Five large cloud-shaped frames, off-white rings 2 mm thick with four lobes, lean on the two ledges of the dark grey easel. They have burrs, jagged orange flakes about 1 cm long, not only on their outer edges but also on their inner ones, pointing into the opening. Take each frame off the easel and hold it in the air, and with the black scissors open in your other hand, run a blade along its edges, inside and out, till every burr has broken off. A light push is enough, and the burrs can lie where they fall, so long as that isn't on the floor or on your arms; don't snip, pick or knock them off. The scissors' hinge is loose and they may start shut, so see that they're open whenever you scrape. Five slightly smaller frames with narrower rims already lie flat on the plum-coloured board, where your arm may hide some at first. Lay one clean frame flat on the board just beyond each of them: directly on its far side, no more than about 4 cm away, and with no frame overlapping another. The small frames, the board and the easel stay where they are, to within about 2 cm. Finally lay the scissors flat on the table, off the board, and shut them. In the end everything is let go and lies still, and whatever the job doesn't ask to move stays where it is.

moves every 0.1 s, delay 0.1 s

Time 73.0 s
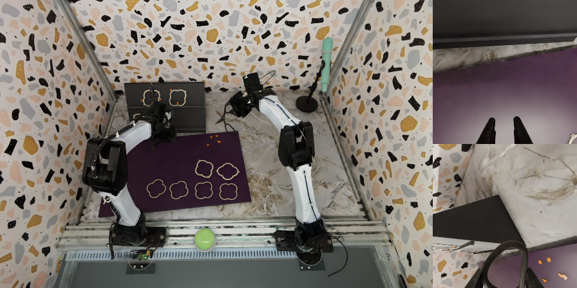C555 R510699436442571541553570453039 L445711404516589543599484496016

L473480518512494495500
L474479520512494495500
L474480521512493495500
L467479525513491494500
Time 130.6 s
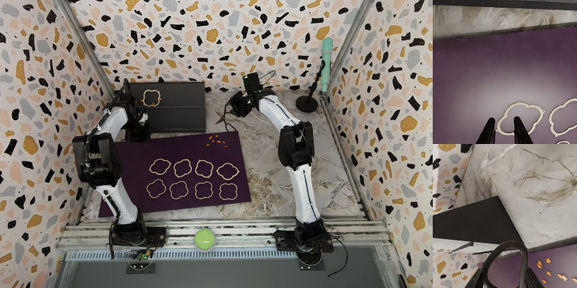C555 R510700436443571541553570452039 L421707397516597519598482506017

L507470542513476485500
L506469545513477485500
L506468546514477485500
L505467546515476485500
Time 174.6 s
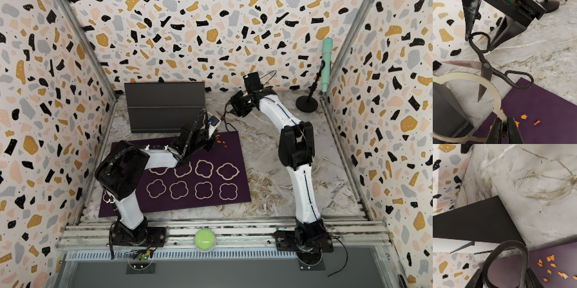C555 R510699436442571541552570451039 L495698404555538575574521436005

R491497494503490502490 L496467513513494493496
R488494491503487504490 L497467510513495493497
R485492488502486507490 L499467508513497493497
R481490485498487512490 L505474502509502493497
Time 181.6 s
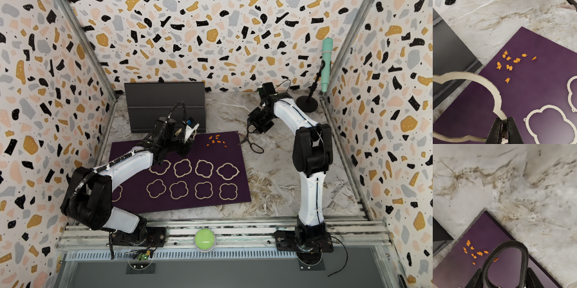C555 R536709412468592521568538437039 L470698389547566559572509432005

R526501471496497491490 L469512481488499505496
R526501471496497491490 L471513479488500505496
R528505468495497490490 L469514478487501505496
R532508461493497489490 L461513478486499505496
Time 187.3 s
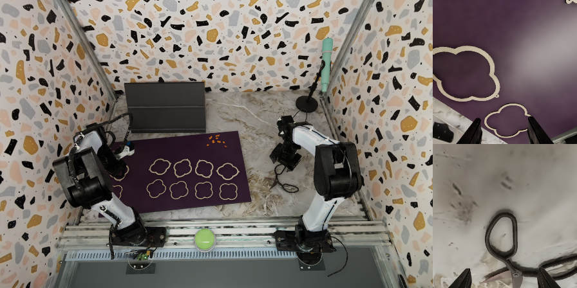C555 R566722371499600498576499435062 L394716359502600495585495447046

R503492490502519500500 L504458496504500501511
R503490492503521500507 L504454497505500502520
R503491492503521500506 L505454495505500502520
R503492493503520500500 L504457496504500502510
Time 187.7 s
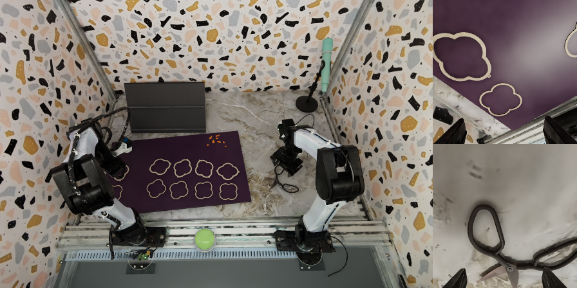C555 R566722367499600497564498423071 L396705356503600494585494447075

R504493491502522499506 L503468499505500502500
R504493490503525499506 L502480501504500502500
R504497491503525499507 L501488503504499502500
R505502492503523499500 L500489506506499502500
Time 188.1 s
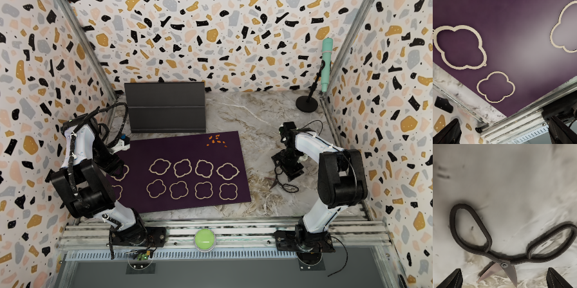C555 R567722363500600496548496412078 L397699354504600493585493447080

R504506498503516499500 L499489508507500503500
R503506503504511500500 L499489509507500503500
R501504508505507500500 L498490509507500503500
R501505508505505500500 L498492508505499502500
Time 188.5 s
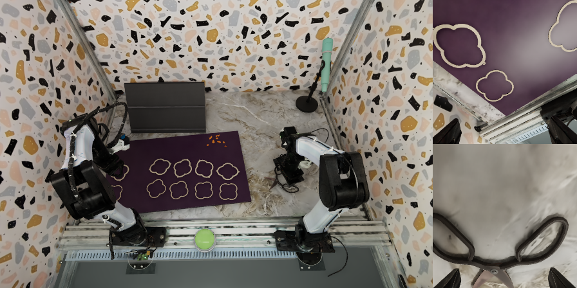C555 R568725359500600494537495407081 L397698354503600493585494448080

R501506507504504500500 L498497506504500501500
R501507506503503500500 L499500504
R501507506503503499500 L500501503
R501505506503503499500
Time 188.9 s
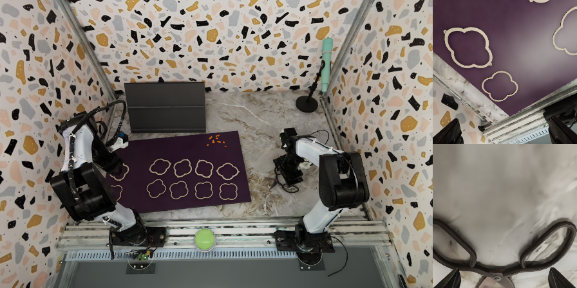C555 R568727360499600497535497406081 L396696355501600498586498448080

R501503505502503499500
R501501505502502499500
R501500504
R501500504
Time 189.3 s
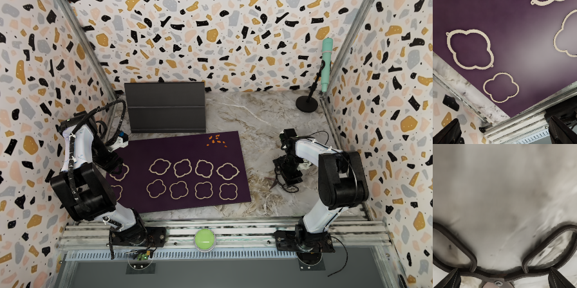C555 R568728360499600497534498406081 L396696356501600499586498448080

R501500504
R501500503
R501500502
R502500501
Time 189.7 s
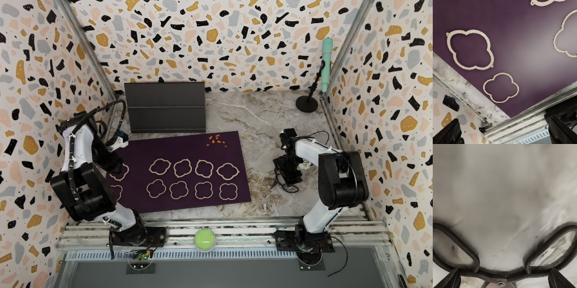C555 R568728361499600498533499406081 L396696356501600499586498448080

hold
hold
hold
hold
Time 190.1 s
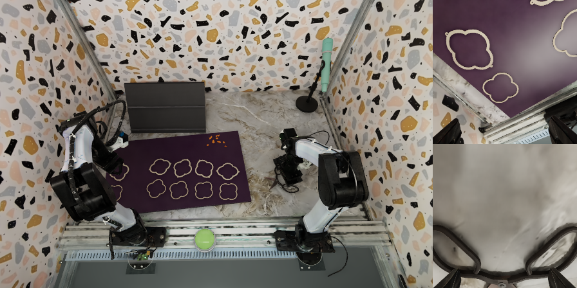C555 R568728361500600499533499405081 L396696356502600499586498448080

hold
R500503500500502500500
R500506500500505500500
R500506499500505500500
R500508499500504501500
R500508500
R499507501
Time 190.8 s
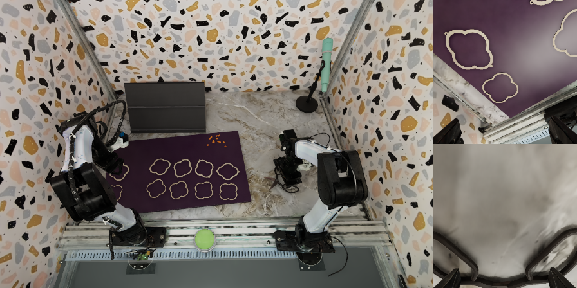C555 R568730361500600499529499404081 L396696356502600498586498448080

R499504501
R499502502
hold
hold
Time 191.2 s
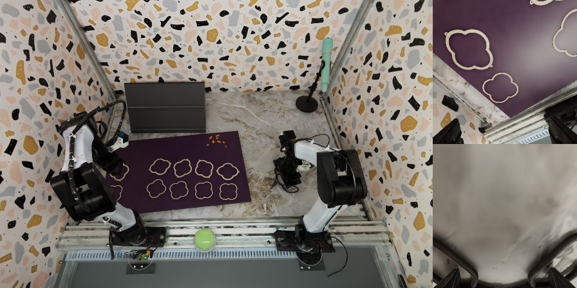C555 R568731361500600499528499404081 L396696356502600498585498448080

hold
hold
R500500499499500500460
R500500499499500500460
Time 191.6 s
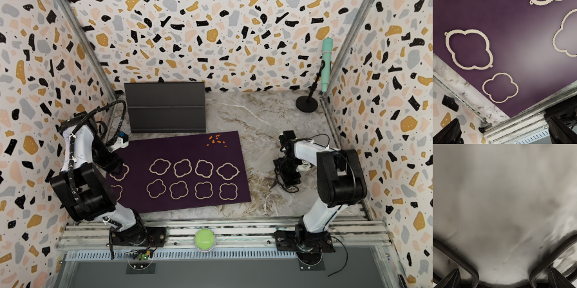C555 R568732362500600499528499404072 L396696356502600498585498448080

R500500499500500500460
R500499500500500500466
R500499499500500500476
R500499499500500500487
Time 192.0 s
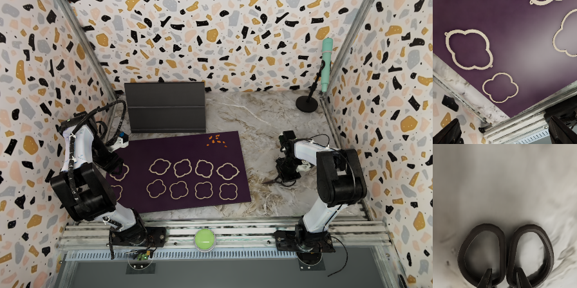C555 R568732361500600499528499404022 L396696356502600498585498448080

R500499499500500500487
R500499500500500500487
R500499499500500500514
hold
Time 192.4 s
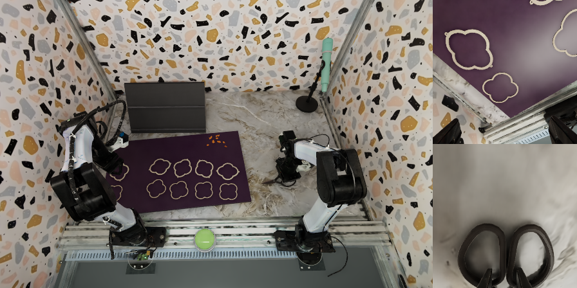C555 R568732361500600499528499404023 L396696356502600498585498448080

R500499500500500500496
R500499500500500500486
R500499500500500500493
hold
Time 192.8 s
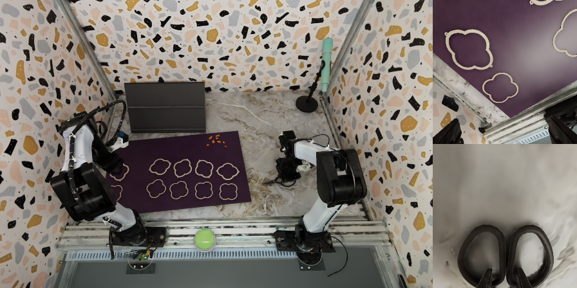C555 R568732361500600499528499404023 L396696356502600498585498448080

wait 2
R503496501500500500506
R505493502500500500506
R505479502
R502465505
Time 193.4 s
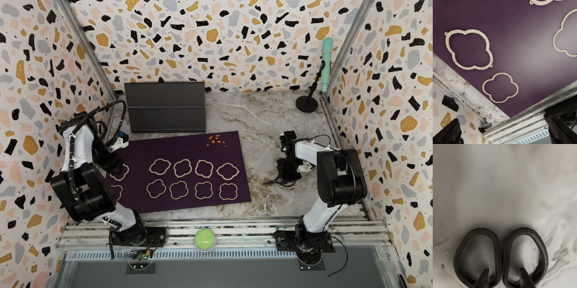C555 R569732360500600497527497404028 L396696356502600498585498448080

R500445506503498501500
R500433504502498501500
R500436499500498500533
R500444494498498500533
